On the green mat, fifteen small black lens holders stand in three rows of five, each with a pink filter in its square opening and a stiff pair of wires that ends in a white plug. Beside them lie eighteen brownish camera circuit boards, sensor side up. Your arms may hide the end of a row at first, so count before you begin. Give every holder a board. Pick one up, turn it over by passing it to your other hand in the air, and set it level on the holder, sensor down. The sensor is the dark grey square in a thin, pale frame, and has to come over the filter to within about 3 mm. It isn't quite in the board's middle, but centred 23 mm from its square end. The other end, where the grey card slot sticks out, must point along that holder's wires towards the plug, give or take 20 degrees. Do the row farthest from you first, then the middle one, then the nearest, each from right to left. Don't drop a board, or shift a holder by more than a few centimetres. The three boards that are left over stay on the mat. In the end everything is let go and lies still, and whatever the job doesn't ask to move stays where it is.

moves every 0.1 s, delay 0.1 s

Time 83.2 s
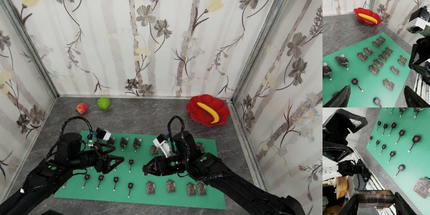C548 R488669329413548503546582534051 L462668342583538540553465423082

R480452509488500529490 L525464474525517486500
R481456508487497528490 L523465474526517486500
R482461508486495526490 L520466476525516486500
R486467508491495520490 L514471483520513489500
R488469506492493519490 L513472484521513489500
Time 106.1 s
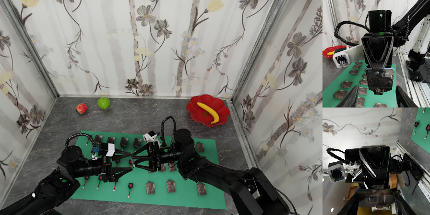C548 R476657330402505481507599490051 L475659330598506519519493402056

R497482502509501507490 L504483500507501496500
R497482502509501506490 L504483499507502496500
R497482502509502506490 L504483499507502496500
R498483502509501506490 L503483499507502496500
R498483502509501506490 L503484499507501496500
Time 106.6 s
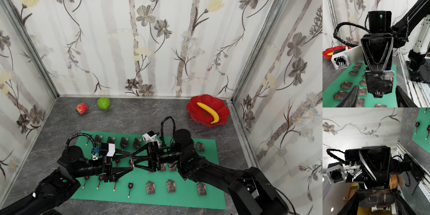C548 R476656330402504481506600492051 L476658330598505519519495402056

R499485502507501505490 L502489499505501497500
R499489501505501503490 L501494499503501498500
R500494500503500502490 L500498501
R501497499
R501498499
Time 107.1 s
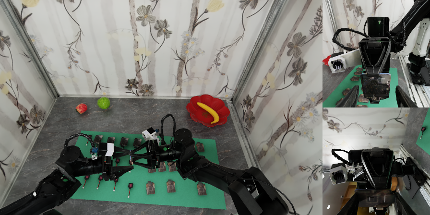C548 R475652331402501482501600498051 L476655330598501518518500402056

hold
hold
hold
L500501500499500500468
L500501500499500500468
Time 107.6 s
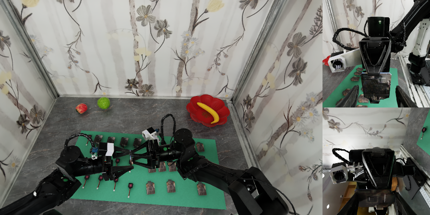C548 R475652331402501482501600498051 L476655330598501518518499402042

L500501500499500500482
L500501499499500500492
L500501499499500500492
L500501499499500500492
hold
L499501500
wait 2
R500500500500500500525
R500500500500500500525
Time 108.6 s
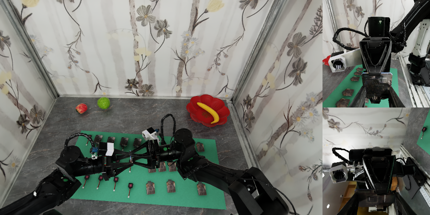C548 R475652331402501482501600498058 L476655330598500518518498402033

R500501500500500500517
R500502501
R500503501
R500502501
R505502501 L495501499
R510502502 L489501498
R514503503504503497500 L485503498498497503490
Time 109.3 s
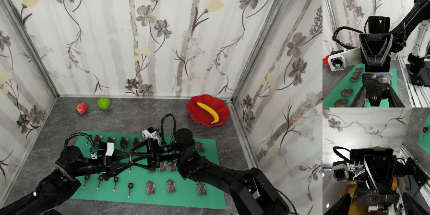C548 R476652331402501482501600499075 L476654330598500518518499402033

R517504504509505495500 L483506499494493505490
R521508505513506492500 L482512501489491507490
R522515508514507490500 L479517507487489508490
R525522513514507487494 L476521514485487509490
R526523515515507486494 L474520517485486509490
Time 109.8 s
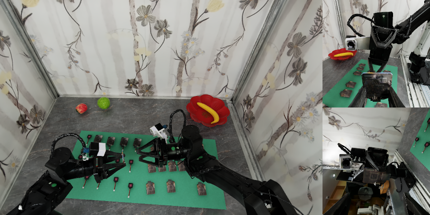C548 R484651333401509489507598517073 L468655330596507527527492404033

R528523516515506486500 L474517518487486509490
R528524514515505485500 L474515518488487509490
R531527515515503483500 L472517519487487509490
R533529515516503482500 L470519521487487510490
R536531516516501480500 L469521523486487511490
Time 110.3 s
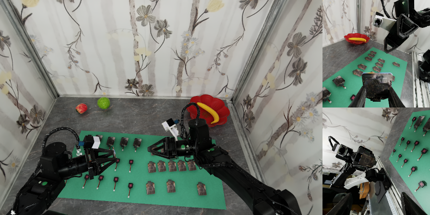C548 R495655341403526503525589539070 L457660338588521542546481413033

R537535516515500478500 L469522523486487512490
R536538516514498476500 L469525524484487512490
R537541515513497475500 L469526523485487513490
R537543513511495474500 L469526523485487513490
R537541513510494474500 L469524523486488513490
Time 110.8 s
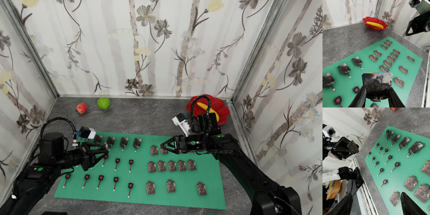C548 R509663351413548514546566559070 L445668348576542550563472428033

R537540513509493474500 L468524524486488514490
R537539513508492474500 L468524524485488514490
R537540512507490474500 L468524523485488514490
R537539513506489474500 L467525523485488514490
R538540512505488474500 L467526523484488515490
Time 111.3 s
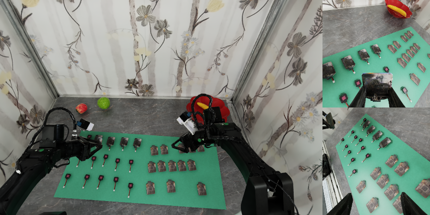C548 R522673360430569519556537574070 L435677359560561551578471444033

R538539512504488474500 L467527523484489515490
R537539511502487474500 L467527522483489515490
R537539510500486474500 L466527521483489515490
R537540510499485474500 L467528520482490515490
R538541509498484474500 L467528519482490515490
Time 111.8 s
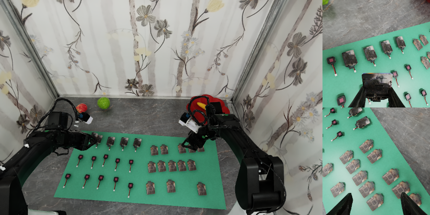C548 R534683369451585519551510586070 L424686370542579545588476460033

R538541508496483475500 L467530518481490515490
R537541507495482476500 L467531516480490515490
R537542506494481477500 L468532515479490514490
R535541503493482478500 L470532512479491514490
R527534497492487483500 L477525503483493510490
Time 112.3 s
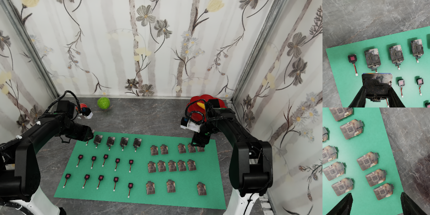C548 R546695378474595516531493595070 L414696381523592531595485473033

R523531494491487485500 L480523498483494510490
R520529493490487487500 L483521496483494509490
R518528494489488488500 L484520498484494509490
R515526489489492490500 L488518494486495507490
R513524486488492491500 L490517490485496507490
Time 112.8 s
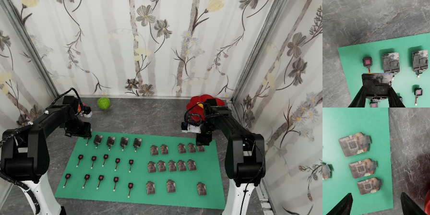C548 R552702383486598513514488598070 L409702385512597520598492480033

R511523484488491491500 L491515490485496506490
R510523485487491491500 L492515492485496506490
R509524483487491491500 L494516489485497506490
R508522482487493492500 L496515487486497506490
R507522481487493492500 L497514486486497506490
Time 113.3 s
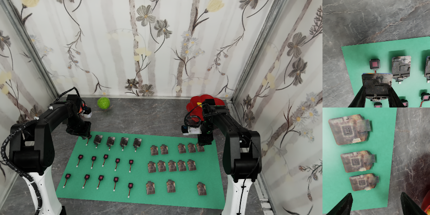C548 R555705384494599511503489599070 L407705387506599512599495484033

R505522481487492492500 L497514486485497506490
R503521480487493493500 L496513487486497505490
R502519479488496495500 L497511486488498504490
R502516479488498496500 L497509484490498503490
R502515479488500497500 L497506485491499503490
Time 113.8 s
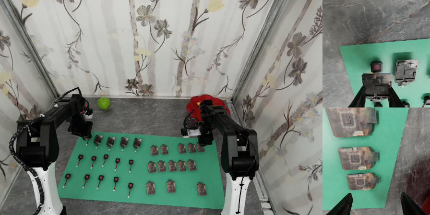C548 R556707385499600509495491599070 L406707387503600505599498486033

R502515479488500498500 L498506486492499503490
R501515479488500498500 L498506487492500502490
R501513481489500498500 L499506489494500502490
R500508485492500499500 L499505492495500501490
R500502491496501499500 L499502494
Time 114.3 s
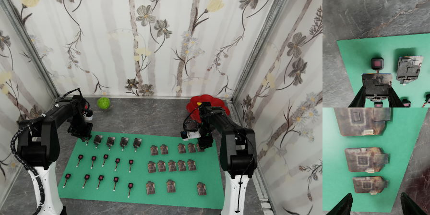C548 R556711381501600501494499600070 L406709384501600500599499487033

R501499495 L500501497
R501499498
hold
hold
hold
R500503499500502500500 L501501508
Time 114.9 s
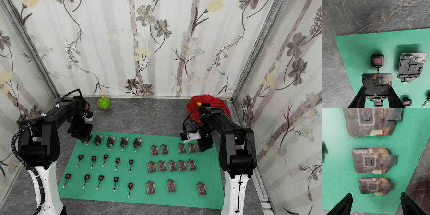C548 R557711380501600499494501600070 L406709383500600498599500487033

R499508499500503500500 L502502513
R499508499 L502502512
R499510500 L502504509
R499511502 L502504506498500500490
R499511502 L501504506
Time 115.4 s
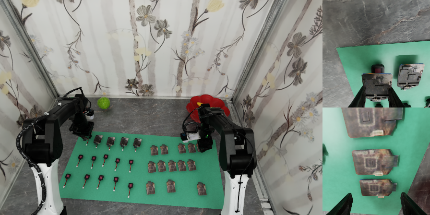C548 R556712379501600499497501600070 L406710388500600499599500487033

R500512501 L501506503
R500513501 L501507499
R500512501 L500505498
R499512501 L500506498
R499513501 L500508499
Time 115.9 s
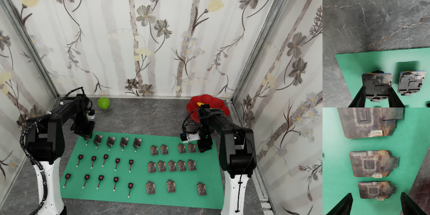C548 R556713379501600500497501600070 L406711389500600498599500487033

R500512500 L500509498
R500511500 L500509497
R500510500 L500508497
R500509500 L500507497
R500509500 L500507497
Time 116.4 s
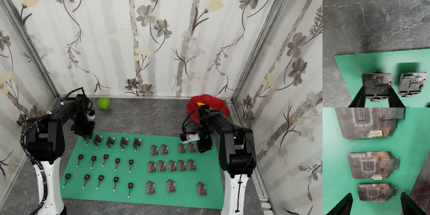C548 R556714379501600500497500600070 L406712389500600498599500487033

R500508500 L500507497
R500505500 L500506497
L500503499
hold
hold
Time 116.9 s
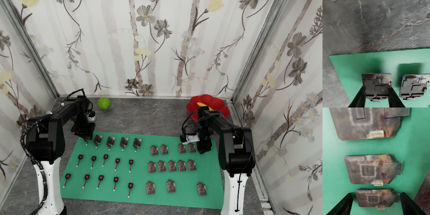C548 R556716379501600499497501600070 L406714389500600497599499487033

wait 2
L501500500
L502499501
L502499501
L501499501
L501498501
L500498501
L500498501
L500498502
L500498502
L500498502
L500498502
L500498502
L500499502
hold
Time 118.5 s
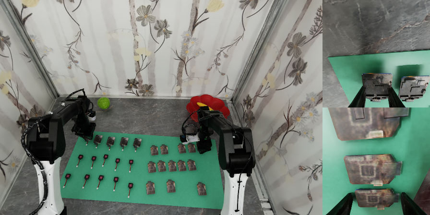C548 R556716379501600499497501600070 L407714389500600497599500487033

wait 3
L500500499
L499500498
L499500498
L499500498
L499500498
L499500497
L499500498
L499500497
L500500497
L500500498
hold
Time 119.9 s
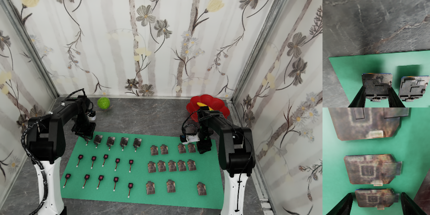C548 R556716379501600499497501600070 L407714389500600497599499487033

hold
hold
R500499500500500500473 L500499500501500501514
R500499501500500500473 L500499500500500501512
R500499501500500500486 L500498500501500500508
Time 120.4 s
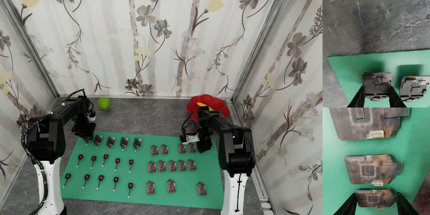C548 R556716379501600499497501600051 L407715388500600496599500487043

R500499501500500500492 L500497502
R500499502501500500492 L500497502
R499499502501500500492 L500497501
L500497501
L500497501
R500492502 L501489502
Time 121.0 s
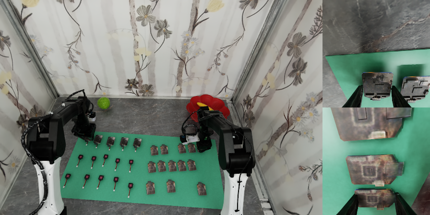C548 R556716379501600498497502600051 L407715388500600496599500487043

R500485502 L501482502
R500474502 L501472501
R500464503 L500464502
R498461502503507505490 L502463500506501497500
R495462498504514510490 L505467497511503493500
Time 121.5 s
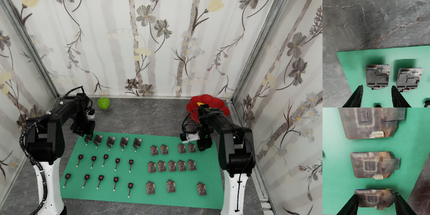C548 R556711379501600498497502600051 L407707390500600500599500487043

R488464492505520514490 L512471489514505490539
R482465488505523517490 L517475489517506488539
R477468483503524519490 L521476491519506487521
R472469484502524520490 L524475493521507486500
R468470485502524522490 L527475493521508486500
